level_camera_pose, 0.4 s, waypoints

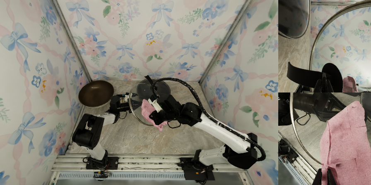R 80 602 315, -53 78 34, 76 27 59, 9. L 17 690 459, 96 6 27, 6 -100 0, 6. Camera 882, 1 77 63, 100 -1 0
R520651329447578534576527559009 L504673365596506527506400500006

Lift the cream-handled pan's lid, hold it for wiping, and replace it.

R519653328445576535576528559000 L505673361599503516502400501000
